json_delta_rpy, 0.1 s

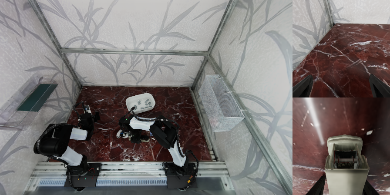R 197 -31 15, -3 -19 -98, 100 -8 -1, 57. L 367 357 86, 85 38 -36, 36 -92 -14, 93. Camera -130 -64 901, 63 -2 -78, -1 -100 3

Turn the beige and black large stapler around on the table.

{"right": {"grip": 0.60}}
